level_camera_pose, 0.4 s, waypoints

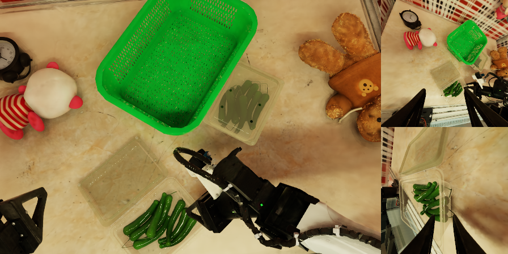R 11 701 20, -65 76 -5, 62 57 53, 36. L -243 450 19, 11 76 65, 93 -31 20, 72. Camera 749, 0 96 28, 100 0 0
R503675255435576495562557553036 L439612255511576565593469520072

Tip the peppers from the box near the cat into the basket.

R501675256434575498563557553024 L439612255512575565593469520072
